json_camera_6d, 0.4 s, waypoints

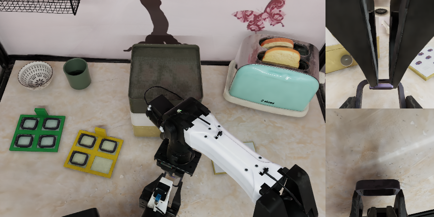R 30 169 786, -8 65 76, 90 37 -21, 13. L 21 199 808, 42 -69 59, 90 38 -20, 49. Camera 867, 2 -54 -84
{"right": {"position": [0.030, 0.169, 0.786], "rotation": [0.421, -0.668, 0.614, 0.903, 0.371, -0.215], "gripper": 0.013}, "left": {"position": [0.021, 0.199, 0.808], "rotation": [0.084, -0.618, -0.782, 0.905, 0.376, -0.200], "gripper": 0.049}}

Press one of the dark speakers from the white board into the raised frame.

{"right": {"position": [0.024, 0.182, 0.796], "rotation": [0.421, -0.664, 0.618, 0.903, 0.371, -0.216], "gripper": 0.000}, "left": {"position": [0.021, 0.198, 0.807], "rotation": [0.082, -0.617, -0.783, 0.905, 0.375, -0.201], "gripper": 0.034}}
